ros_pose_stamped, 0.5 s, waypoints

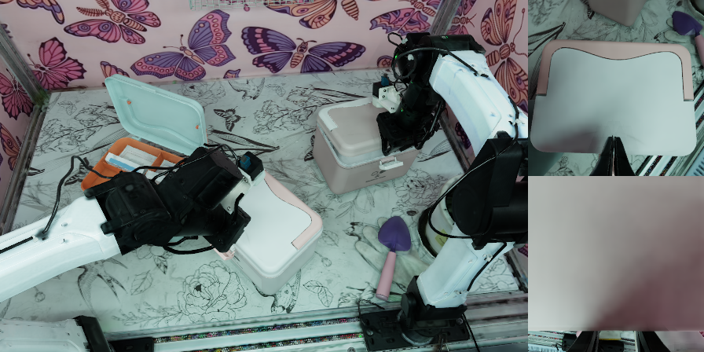R 321 -314 170, 4 2 -100, 21 -98 -1, 31. L 177 21 198, 36 -44 -82, -76 -64 1, 0. Camera -128 5 782, 55 -6 -83, -10 -99 0
right_pose: {position: {x: 0.3211, y: -0.3144, z: 0.1695}, orientation: {x: -0.994, y: -0.105, z: -0.021, w: 0.008}}
right_gripper: {position: 0.0306}
left_pose: {position: {x: 0.1773, y: 0.0207, z: 0.1978}, orientation: {x: 0.867, y: -0.401, z: 0.266, w: 0.130}}
left_gripper: {position: 0.0000}

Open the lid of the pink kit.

right_pose: {position: {x: 0.3460, y: -0.3077, z: 0.2217}, orientation: {x: -0.993, y: -0.101, z: -0.065, w: 0.013}}
right_gripper: {position: 0.0268}
left_pose: {position: {x: 0.2372, y: -0.0479, z: 0.2099}, orientation: {x: 0.828, y: -0.389, z: 0.367, w: 0.169}}
